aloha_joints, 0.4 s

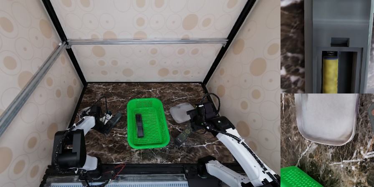R joints 16 55 51 -51 7 86, 253 -255 191, 58 4 -81, -77 -29 -57, 72. L joints 5 84 41 -36 8 33, 260 301 35, 21 -13 -97, -48 -88 1, 5. Camera -129 65 881, 65 -1 -76, -1 -100 1
[0.079, 1.460, 0.720, -0.633, 0.139, 0.567, 0.06, 0.278, 0.960, 0.894, -0.888, 0.130, 1.498, 0.77]

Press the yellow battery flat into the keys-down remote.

[0.080, 1.411, 0.730, -0.662, 0.142, 0.577, 0.05, 0.278, 0.960, 0.894, -0.888, 0.130, 1.498, 0.77]
